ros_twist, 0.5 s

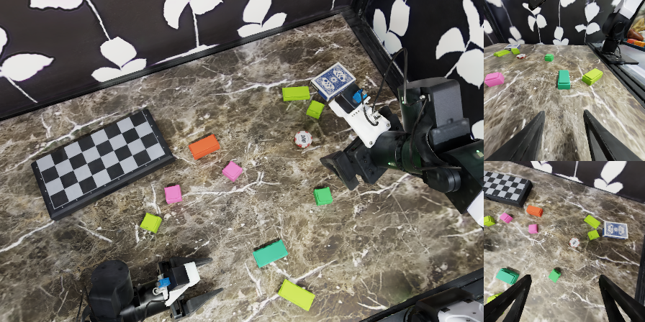R 329 -268 182, 59 26 -76, 40 -92 -1, 93. L 219 32 45, 1 -96 -27, -100 -2 4, 55. Camera 137 -8 759, 37 -13 -92, -36 -93 -1

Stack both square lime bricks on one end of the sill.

right_twist: {linear: {x: 0.001, y: 0.006, z: -0.001}, angular: {x: 0.00, y: 0.00, z: 0.00}}
right_gripper: {position: 0.093}
left_twist: {linear: {x: -0.001, y: 0.000, z: 0.000}, angular: {x: 0.00, y: 0.01, z: 0.01}}
left_gripper: {position: 0.056}
